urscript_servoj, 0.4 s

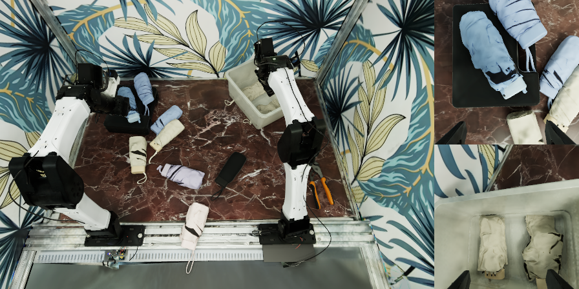R joints 11 126 129 -61 25 69, 543 -273 203, 53 -33 -79, -81 -48 -34, 70. L joints 2 96 87 -50 3 8, 426 307 193, 50 -4 -86, -12 -99 -3, 73. Camera -98 -43 881, 47 -2 -88, -1 -100 1
servoj([0.1870, 2.2036, 2.2513, -1.0722, 0.4380, 1.2044]) # right
rq_move(66) # right
servoj([0.0265, 1.6722, 1.5259, -0.8796, 0.0557, 0.1324]) # left
rq_move(57) # left

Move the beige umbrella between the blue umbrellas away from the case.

rq_move(67) # right
servoj([-0.1951, 1.6081, 1.2507, -0.7617, 0.1373, 0.3089]) # left
rq_move(56) # left
